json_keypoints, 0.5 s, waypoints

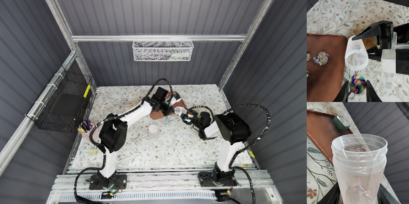R 420 -172 80, 81 55 -21, 51 -47 72, 54. L 386 -79 161, 27 -66 -70, -92 -39 1, 25. Camera -123 55 876, 63 -1 -78, -2 -100 0
{"right": {"points": [323.5, -238.1, 105.6, 401.3, -154.6, 53.2, 439.2, -189.1, 106.7]}, "left": {"points": [353.6, 0.0, 245.6, 365.3, -87.5, 161.3, 406.7, -70.0, 160.8]}}

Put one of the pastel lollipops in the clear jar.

{"right": {"points": [323.6, -238.2, 105.6, 405.1, -158.0, 58.4, 435.7, -186.0, 101.7]}, "left": {"points": [360.9, -18.7, 230.3, 372.3, -108.1, 148.7, 408.8, -94.6, 148.3]}}
